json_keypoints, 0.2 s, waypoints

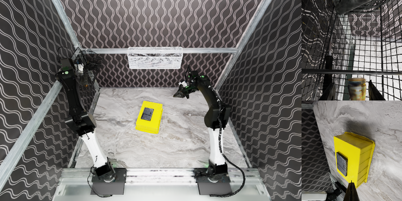R 487 -117 189, 10 73 -68, -12 -67 -73, 0. L 518 512 314, 68 17 -72, 14 -98 -10, 48. Camera -122 57 889, 63 0 -78, 0 -100 0
{"right": {"points": [475.5, -204.5, 270.6, 488.6, -110.7, 196.2, 486.2, -124.1, 181.6]}, "left": {"points": [436.5, 491.2, 400.4, 522.4, 478.2, 311.0, 512.8, 544.8, 317.7]}}

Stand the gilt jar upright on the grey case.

{"right": {"points": [475.3, -204.5, 270.7, 488.5, -110.5, 196.5, 486.1, -124.1, 181.7]}, "left": {"points": [440.0, 491.8, 390.4, 522.3, 476.9, 297.6, 512.7, 545.0, 303.9]}}
